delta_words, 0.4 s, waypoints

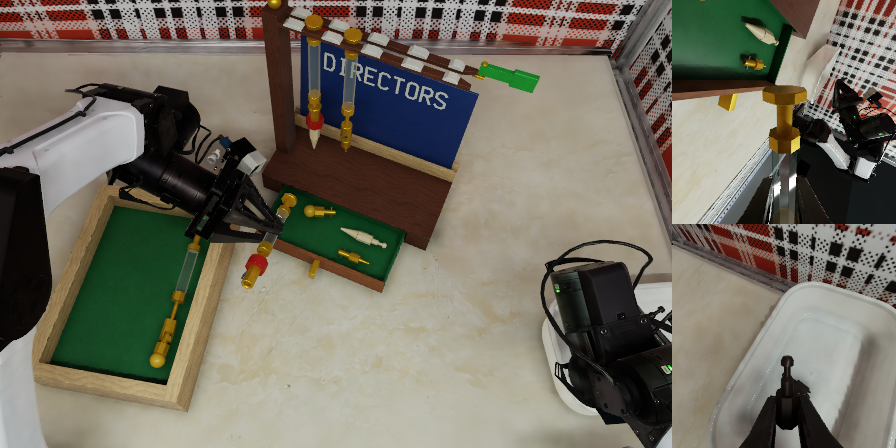R 372 636 206, 61 66 45, 54 8 -84, 14. L -67 630 328, 86 42 -30, 48 -86 16, 14. Camera 755, 2 88 47, 100 -3 0

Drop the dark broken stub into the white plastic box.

R right 10 down 5 near 1 tipnear 1 tipright 2 close 3 L right 0 tipaway 0 close 14
